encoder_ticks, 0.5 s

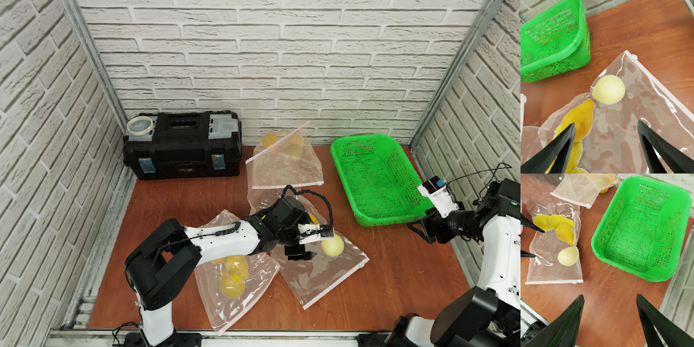R joints -35 73 68 -67 -36 -61, 269 -373 214, 54 33 -78, 52 -86 -1, 70. L joints -51 104 65 -4 14 39, 269 -98 103, 24 -69 -68, -95 -3 -31, 81. Camera -126 51 887, 63 0 -77, 1 -100 0
1649,2878,2823,1285,1639,1357,70,1463,3234,2783,1997,2202,2488,81

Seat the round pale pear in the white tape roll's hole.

1649,2878,2823,1285,1639,1357,70,1462,3253,2815,1981,2251,2523,82
